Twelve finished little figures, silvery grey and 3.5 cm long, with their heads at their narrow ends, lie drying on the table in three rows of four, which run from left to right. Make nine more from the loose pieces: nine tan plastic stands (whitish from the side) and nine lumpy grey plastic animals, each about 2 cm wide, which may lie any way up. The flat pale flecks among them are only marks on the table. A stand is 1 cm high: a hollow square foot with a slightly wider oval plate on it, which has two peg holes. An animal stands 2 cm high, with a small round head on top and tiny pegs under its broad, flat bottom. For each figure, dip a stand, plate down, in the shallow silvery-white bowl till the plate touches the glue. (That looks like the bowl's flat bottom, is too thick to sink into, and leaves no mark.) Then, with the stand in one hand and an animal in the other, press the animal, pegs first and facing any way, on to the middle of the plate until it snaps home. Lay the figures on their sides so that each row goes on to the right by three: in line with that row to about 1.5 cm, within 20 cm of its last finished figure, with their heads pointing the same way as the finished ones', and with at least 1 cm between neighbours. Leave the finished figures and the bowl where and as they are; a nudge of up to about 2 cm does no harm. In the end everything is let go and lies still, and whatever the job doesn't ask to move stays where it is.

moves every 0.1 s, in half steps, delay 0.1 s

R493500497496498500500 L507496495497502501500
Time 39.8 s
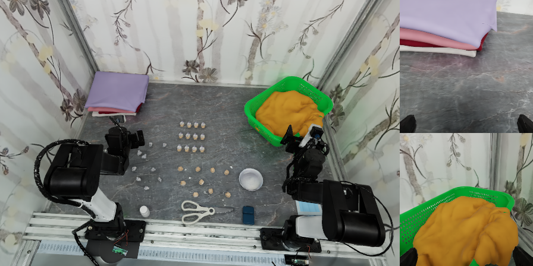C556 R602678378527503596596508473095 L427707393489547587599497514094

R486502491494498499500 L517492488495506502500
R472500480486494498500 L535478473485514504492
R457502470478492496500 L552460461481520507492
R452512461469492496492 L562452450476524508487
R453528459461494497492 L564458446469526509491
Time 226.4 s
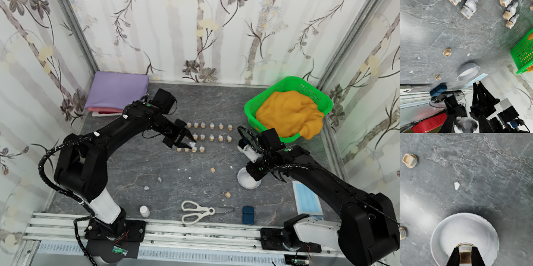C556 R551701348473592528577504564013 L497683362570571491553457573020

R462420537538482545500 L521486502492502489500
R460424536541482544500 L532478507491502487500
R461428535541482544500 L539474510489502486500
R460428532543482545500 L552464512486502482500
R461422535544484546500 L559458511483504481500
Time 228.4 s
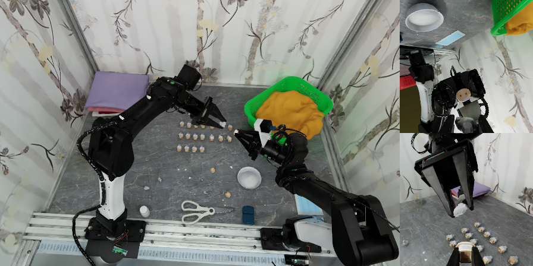C556 R535665365416501555555503584013 L524661370584547473545467583020

R496462500518500513500 L520492494494504490500
R497468496514500511500 L520492496495504491500
R499472497512500508500 L519494498495504491500
R499478497508500506500 L517494497497506492500
R499484497506500505500 L517494497498506490500
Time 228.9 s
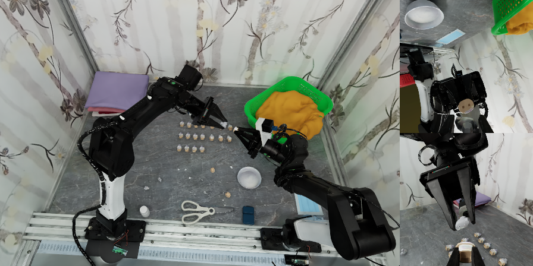C556 R535661365416494553553501585013 L525661370584546473545468584020

R499486497506502505500 L514496498497506492500
R499488497505502504500 L512496499499504493500
R500492500 L506496501
R503496504 L502496501
R505498504
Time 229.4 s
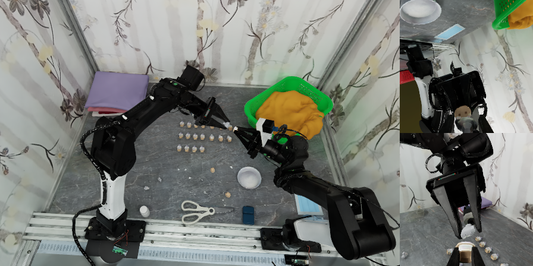C556 R534660365415491552553500585013 L527660369585543470545467583020

R503500504
hold
hold
hold
hold
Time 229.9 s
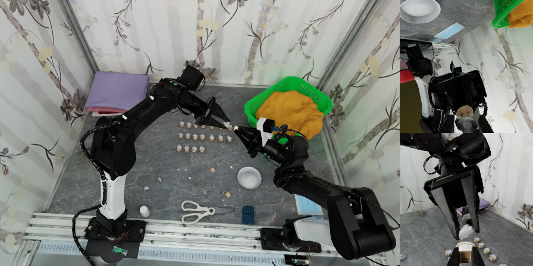C556 R534659365416490554554500584013 L527660369586542470545467583020

L501502498
L504502497
L506504496
L507506495
L508506493
L508508493
L506508492
L503510493
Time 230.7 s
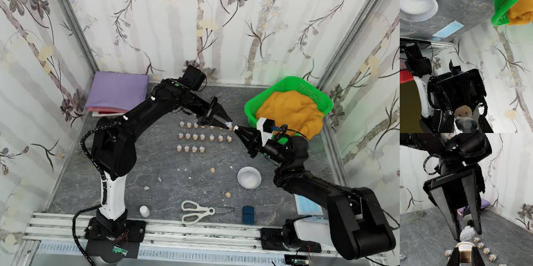C556 R534659365416490554554500584013 L529659369586542470545466582020

L501510494
L500510496
L497508496
L497510496
L497510496
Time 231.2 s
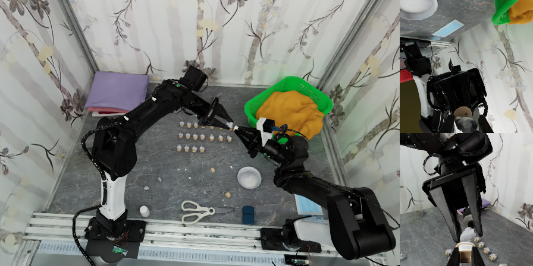C556 R534659365416491554554500584013 L530659368586541470545466582020

L497508496
hold
L497496501
L497494501
L498492499
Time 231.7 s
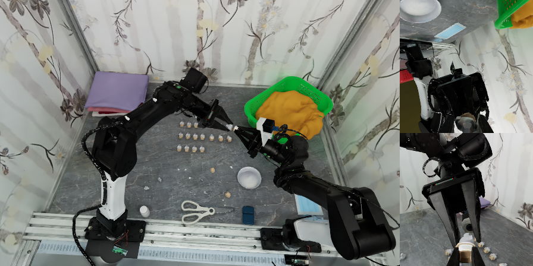C556 R534660365416491554554501584013 L529662368585543470546468583020

L498492499
L498490499
L498492499
L498494499
hold
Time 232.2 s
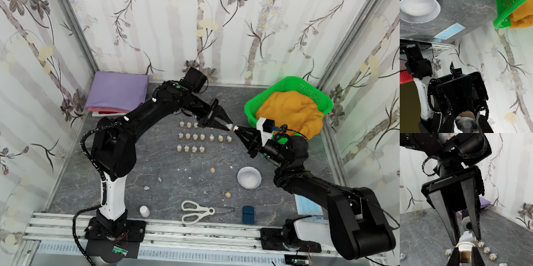C556 R534660365416491554554501584013 L529661368585543470545467583020

hold
L503498499
L504498495
L511498492
L517496488
L523496484
L526496484
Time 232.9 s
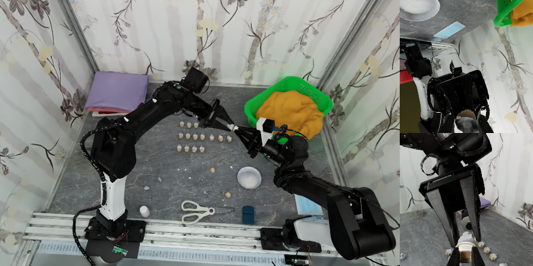C556 R534660365416491554554501584013 L531660367585543470545467583020

L520498487
L517498488
L520496485
L517498488
L511498492
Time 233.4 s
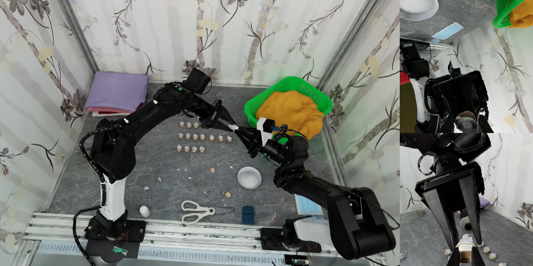C556 R535660365416491554554501584013 L532660366585544472544468584020

L508500493
L504500495
L499502497
hold
hold
L502500496
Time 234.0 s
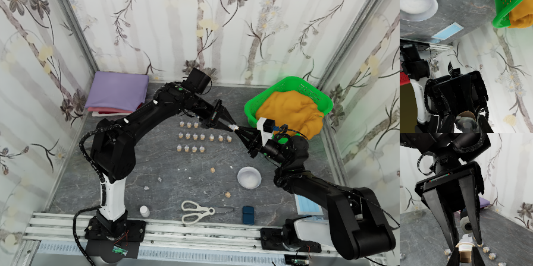C556 R535660365416491554554501584013 L532660366585544472544467583020

L502502496
L502500496
L502500496
L504500497
hold
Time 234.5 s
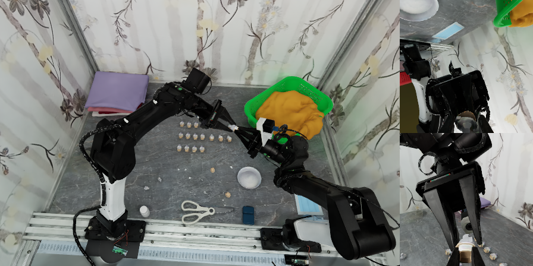C556 R534660365416491553554501584013 L532660366585544472545466583020

hold
hold
hold
hold
hold
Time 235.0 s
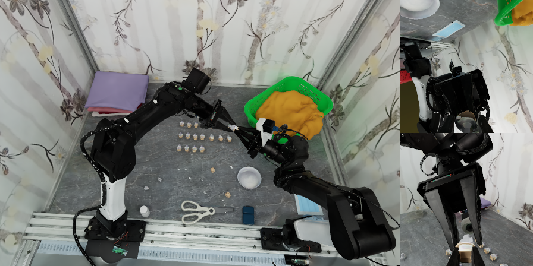C556 R534659365416491553554500584013 L532660366585543470545467583020

hold
hold
L502502501500498500520
L502502501500498500520
L502502501500498500513
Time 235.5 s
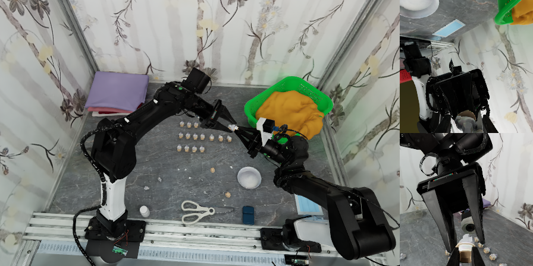C556 R534659365416491554554500584013 L532660366586542470545467583032

L498506504
L496508505
L495508502
L495508502
L495508502
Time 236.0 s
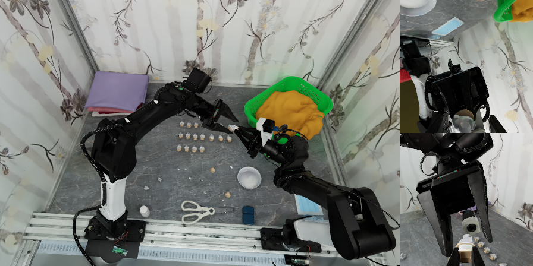C556 R534660365416491554554500584013 L533659366586541470545466582039

L489502504
L483496507
L463494511
L443490517504500502500
R500504500501502498500 L427500505513502500500
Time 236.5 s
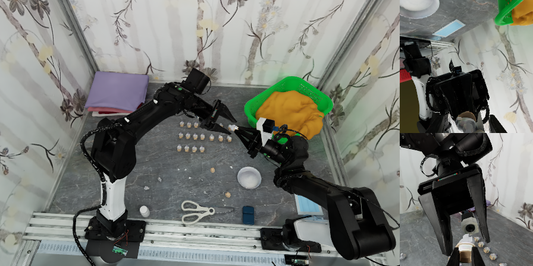C556 R534660365416491554554501584013 L530661367586542470545468583039

R503508499499504497500 L418508487521506497500
R503508499 L432506471522510495500
R497522501495512497500 L434508462529512494500
R493536505491520496500 L437512461537514493500
R490548506487524494500 L433522459537514491500
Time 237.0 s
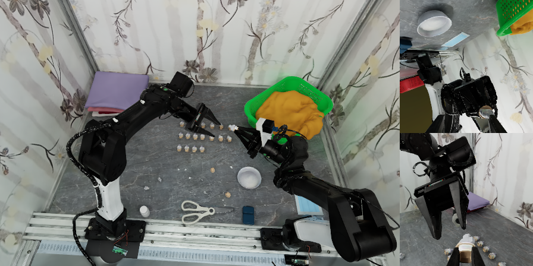C556 R534660365417492555555500583013 L517666366585546473546461580039

R488562516485534490500 L432526465548514492500
R486572524481544489500 L433528470557516492500
R484580528479550488500 L433528472563518493500
R490586535476556486500 L436528476567518495500
R497588539476560486500 L439530479569520496500
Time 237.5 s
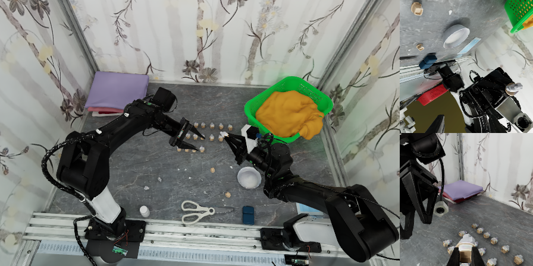C556 R527671365426503567567505574013 L503674357585548477550443565039

R501582538477562487500 L439534479568520497500
R502574537481562489500 L438536481569520500506
R501560538482564491500 L436538480568522502506
R499546539487564494500 L438536481568522502500
R499542539488564497500 L442534483567524504500
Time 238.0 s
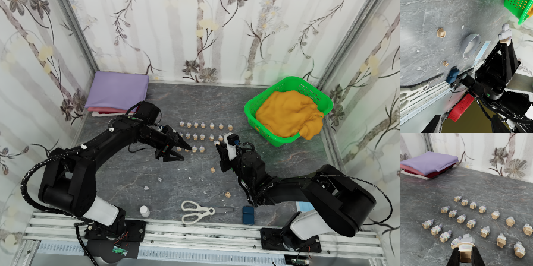C556 R521689368450523583586505550013 L491682351584553486554424537044

R501550534487564496500 L446534483566524505500
R503556530485564495500 L450532485568526506500
R503560526486560493500 L451532483567526508500
R506564525486556493500 L450532485566526510500
R515572525490546493500 L450530485564526511500
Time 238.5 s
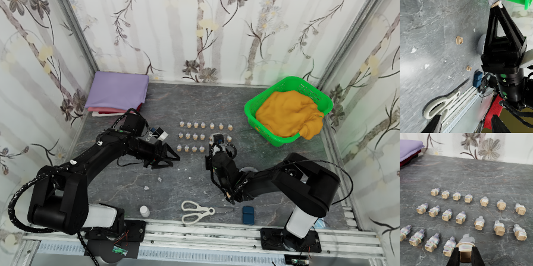C556 R516699373480533592598503521013 L481689346582557495557418502044

R520574523494536495500 L453530486561526512500
R521556517497526496500 L465522490548522510500
R516540512500518500500 L468522489543522512500
R509524513503512504500 L468522489541520511500
R506522514505508504500 L466524488539518512500
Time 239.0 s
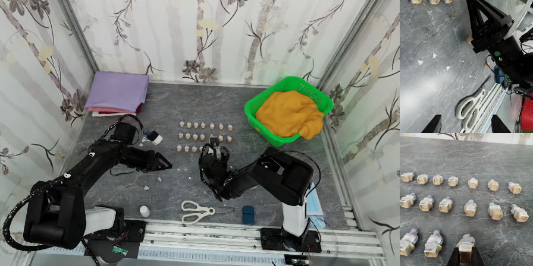C556 R517712375495539592600498506013 L474694344580560503558424472044

R503516512505508504500 L475518488529514509500
R504506511506506505500 L478514490524514510500
R504498511506506505500 L480512490520512510500
R504496511506506505500 L477514489520510510500
R505502509505506504500 L477516487518510509500
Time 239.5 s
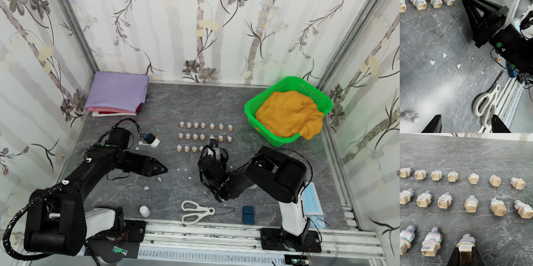C556 R517714375495539592600499506013 L470696343578562507558431457044

R506504510505506503500 L478516485518510509500
R507506508504506502500 L480516486517512511500
R507504508504506502500 L484512488514510509500
R507502508504506502500 L489508490510508507500
R507502508504506502500 L491508491505504504500
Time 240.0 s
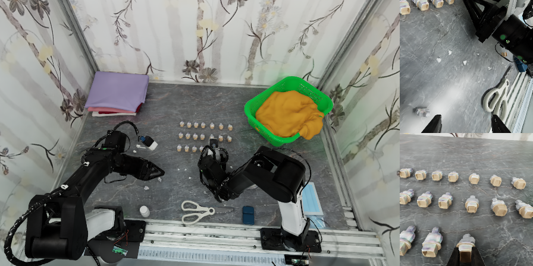C556 R516715376495539592600499506013 L467698342577563510558437448044

R507502508504506502500 L493506492502504505500
R505500507504506502500 L493506492
R504498506504506502500 L495504493
R500496504 L494502495
L495502497
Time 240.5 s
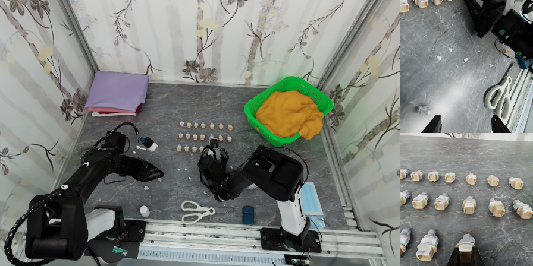C556 R517715376497538593600499504013 L467699341577564509557439446044

hold
hold
hold
L501496503
L501496503
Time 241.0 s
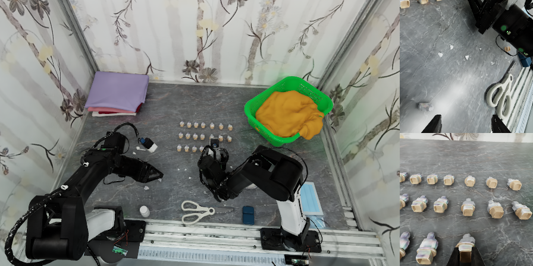C556 R517715377498537593600500502013 L466699340576565509558439446044

L501496503
L501496503
L501498503
L501498503
R501500498498498499514 L487508496516506503500
R501500498500498500514 L472518489530512508500
R501502498498498499509 L460528481540520513500
L459540469541526516500
R499490493 L461544466542530518500
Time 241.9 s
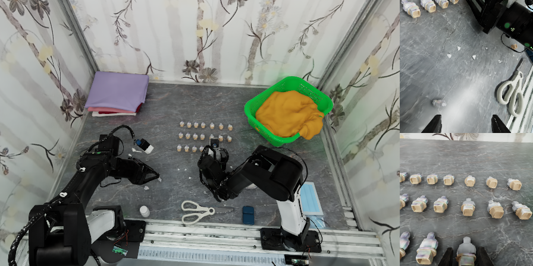C556 R517715377498537593600500502026 L462700340574565516558450436044

R496478489 L464544465544532519500
R497460483495492493500 L464542465545534522500
R501440480490490489500 L466540466545536522500
R500442478483482481500 L466540464542536523500
R502460479475476470500 L469540463539536521500
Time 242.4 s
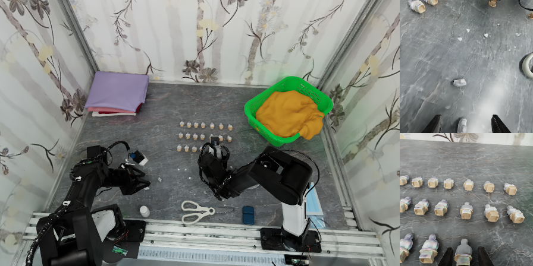C556 R518709376498539592600498503026 L453706337569568525552478417044

R500484478467470462500 L479534465530530517500
R501494476463466458500 L491526469523526513500
R502500472463462458500 L501520474510520507500
R506502470465460458500 L507516477504514502500
R505504467464458460507 L508514479498508499500
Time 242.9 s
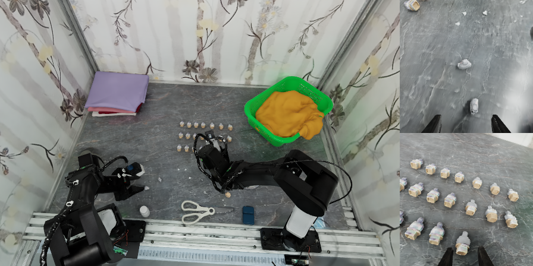C556 R517704373492555583596481521026 L448709335565570530541501409044

R504504464465456463507 L508512479495504497500
R501500465466454466508 L510512480491502496500
R501496465468452469500 L510512480491500496500
R502494463468452469505 L508510484491500496500
R500492462469450472500 L505506489495500497500
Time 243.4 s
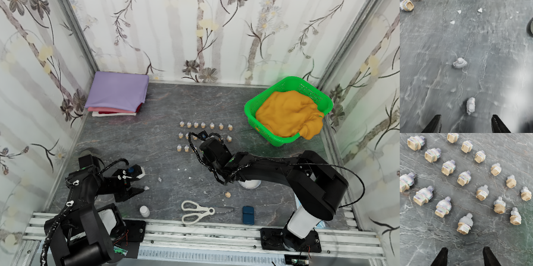C556 R517705369487572568582469548036 L449710333566570529539501408044

R500492462470448474500 L503502495
R501492461469448476500
R503492461470446479500
R501490461471444482500
R500492458470444483500
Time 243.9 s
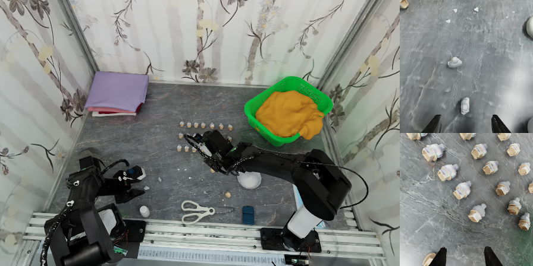C556 R517705365483584551560468573038 L449711332566570527539500408044

R501494456470442483500
R500494453469442485500
R502500454469440485500
R505512453467440486500
R507522454466440488500
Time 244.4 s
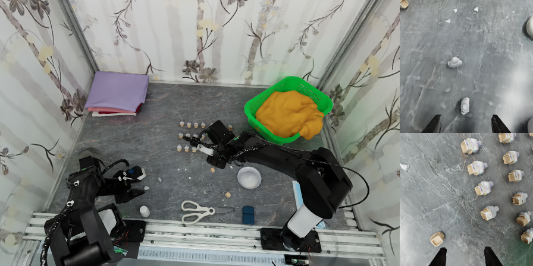C556 R517703362477591534533475591038 L449711332566570527539500408044

R507530454467440491500
R505530458468444493500
R503524461473452496500
R501520465476458499500
R503516466478460500500
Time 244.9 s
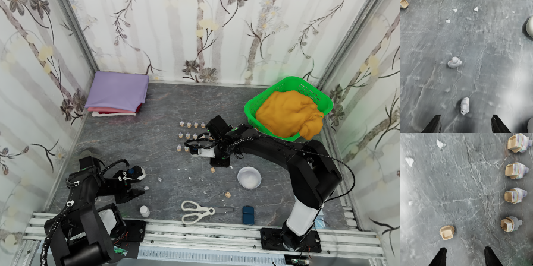C556 R517707359476596514504487599038 L449711332566570527539500408044

R502516468476460499500
R503514470479470501500
R504512469479474501500
R505510467481476502500
R503508470482482500500
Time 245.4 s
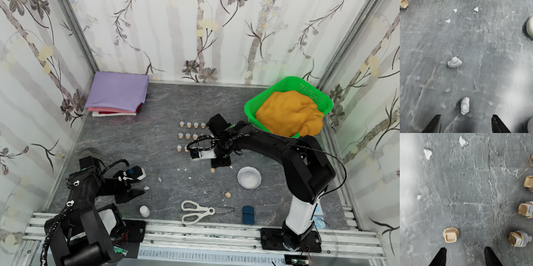C556 R517710359474597505488492599038 L449711332566570527539500408044

R504504473484488501500
R504502473485492499500
R506500474487494500500
R505500476487494500500
R504502478488496501500
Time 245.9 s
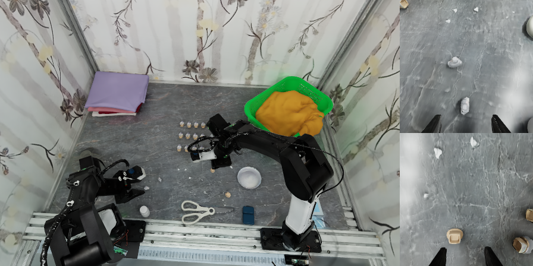C556 R517711357474597500482495598038 L449711332566570527539500408044

R503502484491498500500
R503502490
R502502496
hold
hold
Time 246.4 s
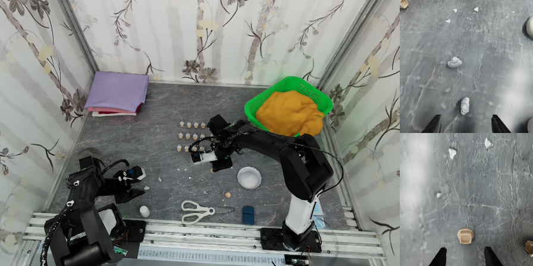C556 R518711355474596495480499598038 L449711332566570527539500408044

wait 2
R499510502 L508510506500504500500
R501518503 L515516510500506500500
R501520503 L515516510501506498500
R502524501 L509516513
R503528499 L503516517504502500500
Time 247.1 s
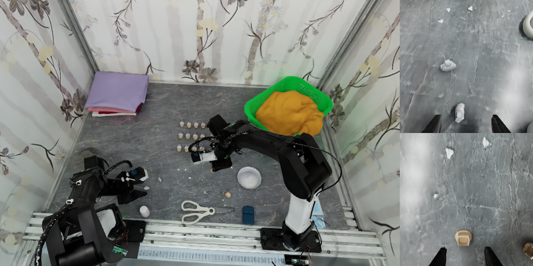C556 R517712355474596495480499598038 L451713332567570524536498407044

R504532495 L504516515
R504532495 L504514515506502501500
R504530495 L503514512506502501500
R504526497 L501514512506502501500
R504526497 L500514513
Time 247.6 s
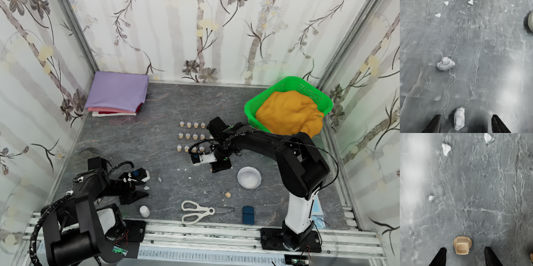C556 R517715355474596495480499598038 L452717332568570523535496407044

R504522495 L501510512
R504518495 L499504511505502503500
R505514494 L499498511507500503500
R505512494 L500498509
R505512494 L499498506
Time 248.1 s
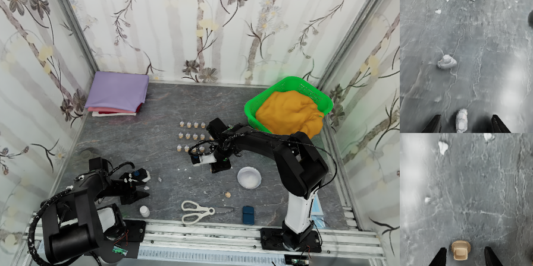C556 R517717356473596496480499598038 L452718333568569523535497407044

R505512494 L499500506
R505510494 L499500506
R504506497
hold
hold
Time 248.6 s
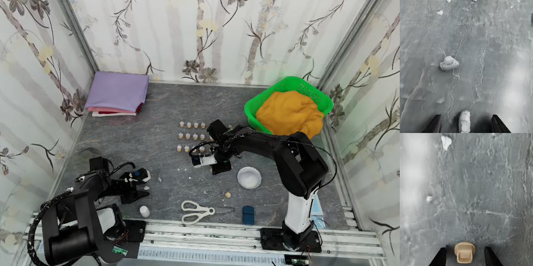C556 R518718355474596495480500598038 L452718334567570524535498406044

hold
R500500500500500500495 L501500498498502499495
R500500500500500500495 L501500498498502499495
R502500501500500500490 L501500498498502499490
R503500499500500500490 L501500498501500498490
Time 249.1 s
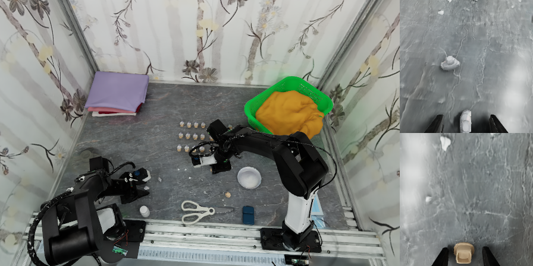C556 R518718355474596496480499598032 L452719334567570524535498406039

R501500498500500500490 L500498500501500498490
R500500500500500500490 L500498500501500498490
R499498502500500500490 L500498500501502498490
R499498502500500500490 L501498498500502500490
R499498502500500500492 L500498500500500500490
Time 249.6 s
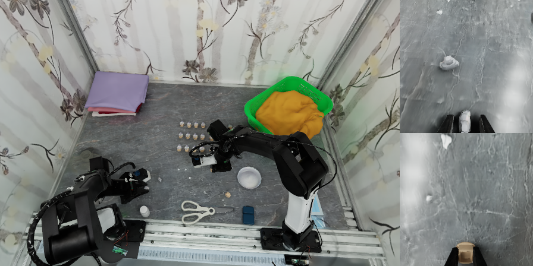C556 R518718355474596495480500598014 L452719334568570524534499406020

R499498502500498500494 L499498502500500500491
R499498502500498500495 L499498502500498500493
R499498502500500500495 L499498502500500500495
R499498502500500500505 L499498502500500500495
L499498502500500500495
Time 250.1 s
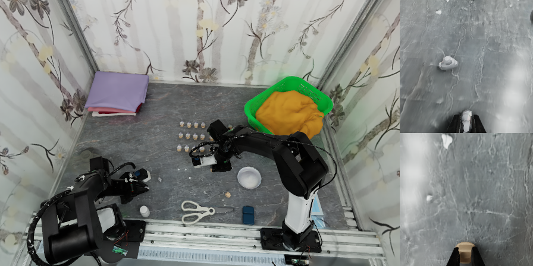C556 R518718355474596495480499598013 L452719334568570524534499406009

L498498504500500500495
L500498504503500499505
L500498504
L498498504
hold
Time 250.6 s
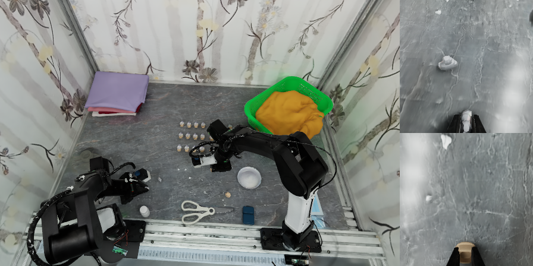C556 R518718355474596495480499598013 L452719333568570524534498406009

hold
hold
hold
hold
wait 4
R500486500500502500500 L504488502496498498500
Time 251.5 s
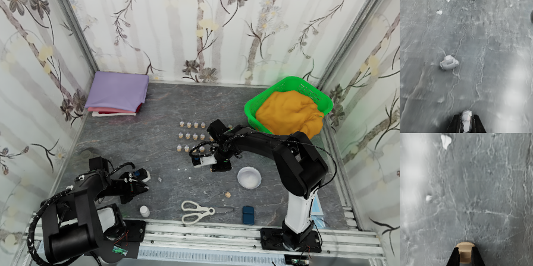C556 R518718355474596495480500598013 L452719334568570524534499406009

R503470499500506500500 L504480500495498496500
R513440495501518498500 L510460503490492489500
R526412492501530498500 L515448501483488481500
R550410489502544496500 L524442501472484471500
R570420487504552497500 L531440500466482466500
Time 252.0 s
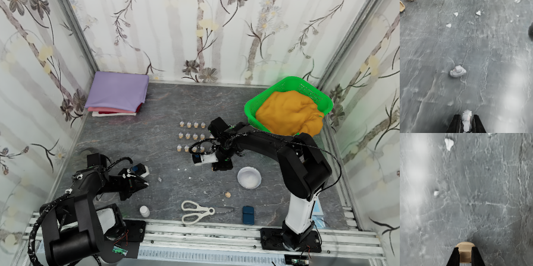C556 R519714354475597494484502599013 L452714336569568525536497407009

R589456481502558496500 L543454503458482462500
R601490471498558495500 L552464507457482461500
R572504475496542494500 L539480506466486470500
R560502482500542496500 L540486517469484472500
R556498489504546497500 L546490529469484472500
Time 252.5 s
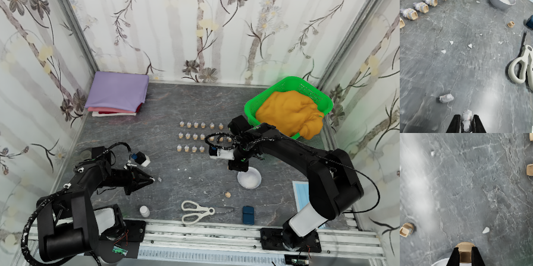C556 R534705351476597502517502598013 L459705337580557518541469415009

R567498486504554500500 L559492535465484467500
R570494489506558501500 L562496537462482464500
R562496492508558502500 L560494536459482465500
R555500496508558502500 L558488537459484465500
R546514498507552503500 L554476540461486466500
